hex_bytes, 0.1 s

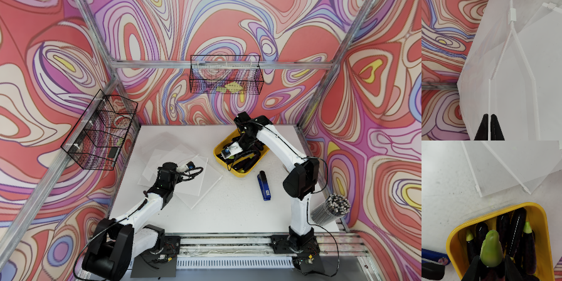R 126 707 500, -30 95 6, -49 -20 85, 27. L -180 769 470, -1 49 87, 44 78 -44, 1. Camera 892, 0 77 64, 100 0 0

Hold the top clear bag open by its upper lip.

8FE8487E8793907792C6485374A7C37948487BFFE4
